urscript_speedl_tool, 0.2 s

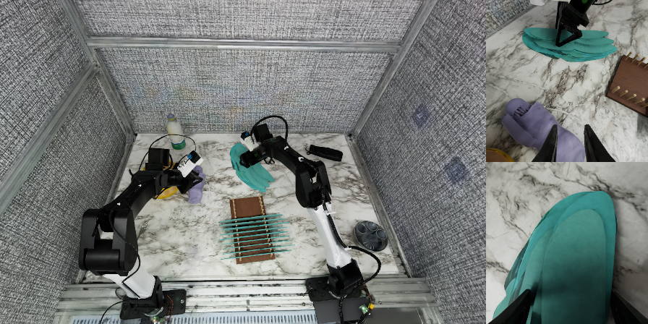R 47 876 696, -43 84 34, 75 13 65, 81. L -156 760 509, 62 63 47, 61 -1 -80, 26. Camera 896, 2 79 61, 100 -3 0

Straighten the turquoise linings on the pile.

speedl(in_tool([0.008, 0.002, -0.005, -0.03, -0.02, 0.00]), a=5) # right
rq_move(50) # right
speedl(in_tool([0.000, 0.000, 0.000, 0.00, 0.00, 0.00]), a=5) # left
rq_move(185) # left
